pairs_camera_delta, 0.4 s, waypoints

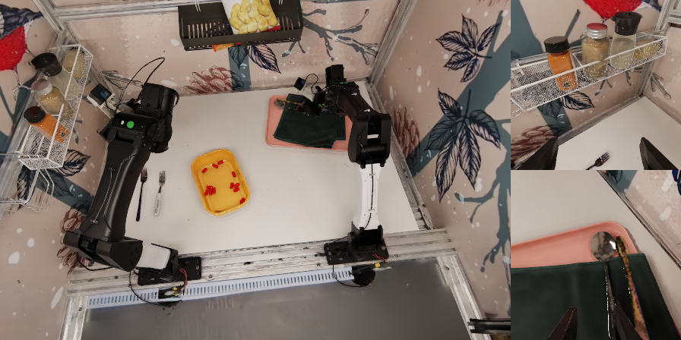R 183 -259 1117, -58 1 81, 44 -84 32, 30. L -365 -123 709, -84 -21 49, 44 -79 42, 69. Camera 945, -2 -48 -88

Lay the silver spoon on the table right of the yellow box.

R: position x=-7 y=+2 z=+13 rotation rx=+0.5 ry=-1.6 rz=-0.9 grip=-1 | L: position x=+0 y=+0 z=+0 grip=+1
